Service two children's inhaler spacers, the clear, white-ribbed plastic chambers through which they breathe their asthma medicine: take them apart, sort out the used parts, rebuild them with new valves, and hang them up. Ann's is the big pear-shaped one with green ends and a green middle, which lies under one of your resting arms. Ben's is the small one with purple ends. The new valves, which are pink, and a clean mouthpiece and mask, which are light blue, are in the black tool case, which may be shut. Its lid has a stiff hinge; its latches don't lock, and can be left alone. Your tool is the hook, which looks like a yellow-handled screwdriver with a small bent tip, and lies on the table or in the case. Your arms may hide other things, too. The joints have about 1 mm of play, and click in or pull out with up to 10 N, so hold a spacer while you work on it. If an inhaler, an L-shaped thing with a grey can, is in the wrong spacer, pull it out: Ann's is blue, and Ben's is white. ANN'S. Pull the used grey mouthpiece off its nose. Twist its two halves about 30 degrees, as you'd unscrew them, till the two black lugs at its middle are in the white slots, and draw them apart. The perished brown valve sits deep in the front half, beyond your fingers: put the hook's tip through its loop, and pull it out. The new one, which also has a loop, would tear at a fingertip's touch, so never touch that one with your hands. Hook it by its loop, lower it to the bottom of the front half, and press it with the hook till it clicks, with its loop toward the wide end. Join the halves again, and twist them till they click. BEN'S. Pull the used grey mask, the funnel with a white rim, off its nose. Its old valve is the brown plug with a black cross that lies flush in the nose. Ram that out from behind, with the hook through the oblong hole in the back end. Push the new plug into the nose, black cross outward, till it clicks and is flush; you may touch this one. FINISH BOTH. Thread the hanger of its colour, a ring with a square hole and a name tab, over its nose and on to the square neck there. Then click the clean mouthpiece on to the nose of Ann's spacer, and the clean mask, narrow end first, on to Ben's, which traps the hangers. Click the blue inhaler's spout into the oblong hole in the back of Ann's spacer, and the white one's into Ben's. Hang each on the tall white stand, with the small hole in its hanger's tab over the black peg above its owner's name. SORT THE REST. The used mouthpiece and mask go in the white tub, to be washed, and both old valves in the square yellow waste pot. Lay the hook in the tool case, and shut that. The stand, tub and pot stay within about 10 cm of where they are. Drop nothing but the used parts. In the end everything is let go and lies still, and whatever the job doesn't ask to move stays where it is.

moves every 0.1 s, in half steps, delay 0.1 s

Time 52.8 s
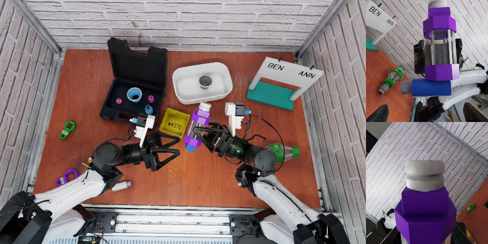C570 R506648303411472537499581559046 L497661290598487517501421439088

L498504498
L498506502
L498508502
L498508502
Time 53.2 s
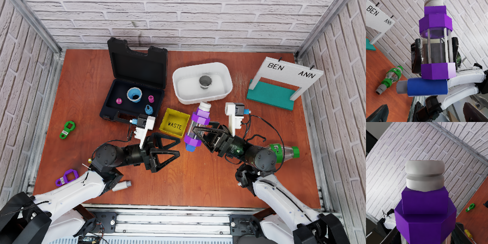C570 R506648303411472537499581559046 L497661290598487517500421439088

L500506502
L500506502
L500504502
L502504500
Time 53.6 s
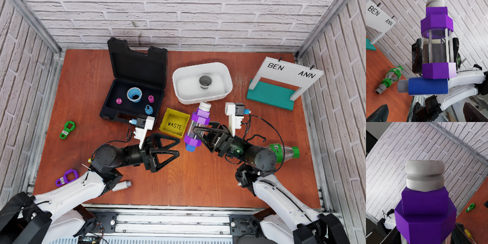C570 R506648303411472537499581559046 L497661290597486518500420440088

L502504500
L502504500
L500504500
L500504500
L500504500
L502504500
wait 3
